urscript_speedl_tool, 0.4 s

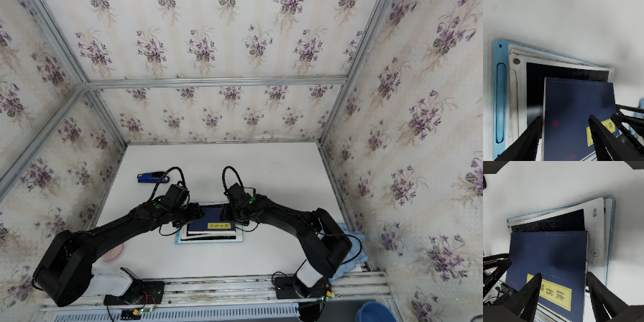R -46 827 374, -41 89 22, 91 42 -2, 64. L -187 824 379, 37 87 33, 88 -44 16, 63. Camera 894, 0 77 63, 100 -1 0

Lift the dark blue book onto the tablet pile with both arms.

speedl(in_tool([-0.002, 0.005, 0.005, -0.02, 0.00, 0.00]), a=5) # right
rq_move(77) # right
speedl(in_tool([-0.005, -0.017, 0.005, 0.05, -0.03, -0.01]), a=5) # left
rq_move(78) # left
